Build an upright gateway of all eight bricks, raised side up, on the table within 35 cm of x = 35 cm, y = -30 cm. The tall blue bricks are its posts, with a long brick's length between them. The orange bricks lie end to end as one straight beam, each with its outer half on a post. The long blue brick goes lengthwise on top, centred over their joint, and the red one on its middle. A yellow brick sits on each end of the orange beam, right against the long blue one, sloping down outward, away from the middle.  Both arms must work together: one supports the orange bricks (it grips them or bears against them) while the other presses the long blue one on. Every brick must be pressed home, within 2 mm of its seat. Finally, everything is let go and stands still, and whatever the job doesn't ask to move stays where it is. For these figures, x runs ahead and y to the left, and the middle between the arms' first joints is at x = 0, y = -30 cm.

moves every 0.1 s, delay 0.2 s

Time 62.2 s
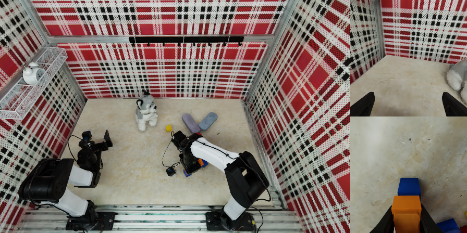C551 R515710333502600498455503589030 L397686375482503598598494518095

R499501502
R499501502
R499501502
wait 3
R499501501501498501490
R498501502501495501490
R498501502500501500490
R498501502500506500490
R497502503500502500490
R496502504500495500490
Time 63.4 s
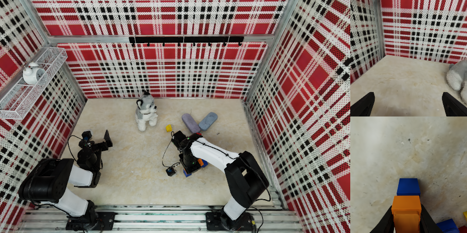C551 R515710333502600499455502589030 L397686375482503598598494518095

R495502505500499500490
R495501505500505500490
R495501505500502500490
R495502505500496500490
R495502505500497500490
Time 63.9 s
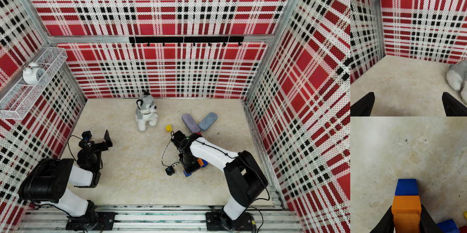C551 R514710334502600499457502590030 L397686375482503598598494518095

R496501504500499500490
R498502502
R500502499500500500490
R503503497
R504504495499499499490
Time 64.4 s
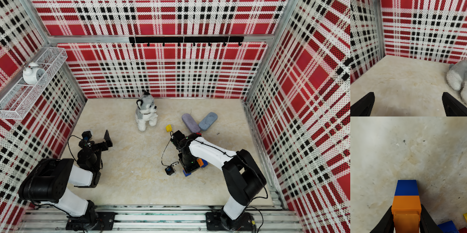C551 R514711334502600498456502590030 L397686375482503598598494518095

R506505493
R506507492497500498490
R507509491496500497490
R507509491496500496490
R507509491496499496490
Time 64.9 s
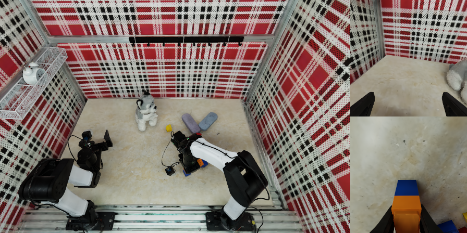C551 R514711334501600500456501590030 L397686375482503598598494518095

R507509491496499497490
R507509491496499496490
R507509491496500496490
R507509491496500496490
R507509491496499496490
R507509491496499496490
R504503495498499498490
R501497500500500499490
R501487499
R501477499
R499475492
R496476487500501499490
R498481486
R502488494
R505493501
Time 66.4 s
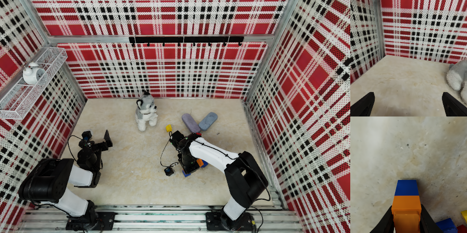C551 R513708332502600498455502590030 L397686375482503598598494518095

R506496504
R506499505
R506500505
R506500506
R505501506
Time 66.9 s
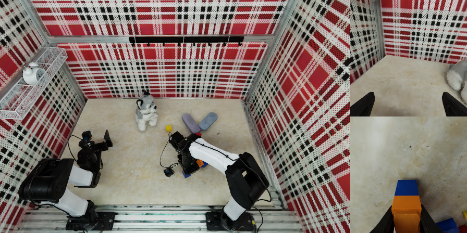C551 R513708331502600498457502590030 L397686375482503598598494518095

R505501506
R505501503
R504500501
R504499500
R504498500
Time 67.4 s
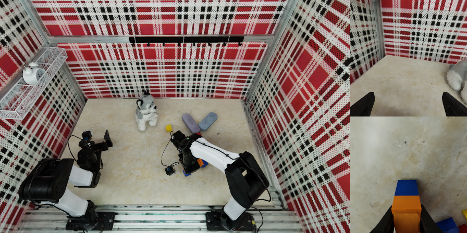C551 R514709333501600499457501590030 L397686375482503598598494518095

R504498500
R504498500
R503498500
R502498500
R501498500
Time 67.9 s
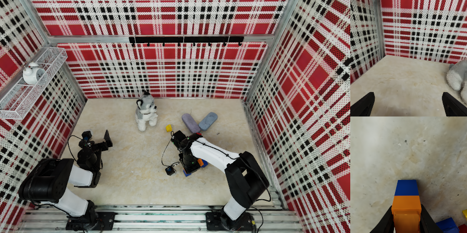C551 R514709333501600499457501590030 L397686375482503598598494518095

R501498501
R500498501
R499498502
R498498502
R498498502
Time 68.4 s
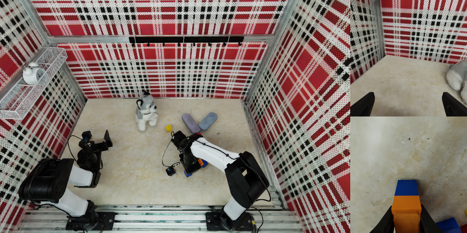C551 R515709333503600498456503590030 L397686375482503598598494518095

R498499502
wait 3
R494500499
R489499498
R489499497
R488500496500499500490
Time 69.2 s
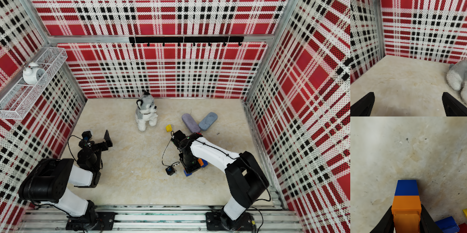C551 R514709334502600499457502590030 L397686375482503598598494518095

R490501495
R491502496
R494503496
R496504497
R498506498
